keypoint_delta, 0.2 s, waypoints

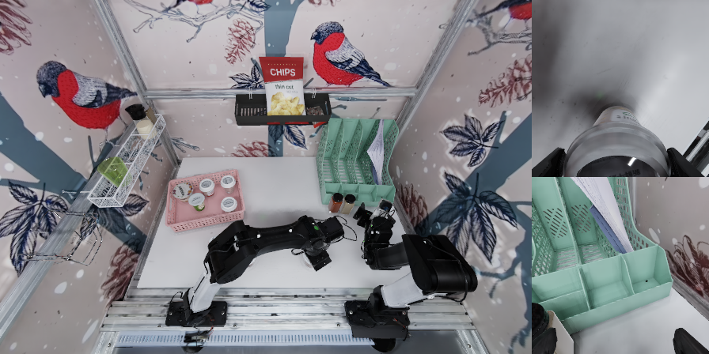R 436 760 472, 38 21 90, 91 9 -41, 85. L 174 809 305, 20 97 10, 46 0 -89, 74. Camera 878, -1 76 65, 100 1 0

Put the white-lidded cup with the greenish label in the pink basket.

R500500500 L499489500498499504504501493
